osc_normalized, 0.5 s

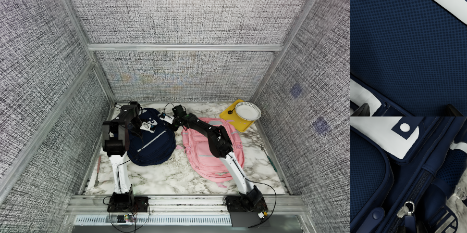R 499 113 29, 33 59 -74, 93 -33 15, 11. L 427 282 44, 4 -18 -98, -97 23 -8, 76. Camera -127 65 886, 64 0 -77, 0 -100 0

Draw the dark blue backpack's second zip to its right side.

[0.080, 0.069, -0.006, 0.107, 0.018, -0.081, 1.00, 0.022, 0.016, 0.015, 0.010, -0.028, 0.006, -0.66]
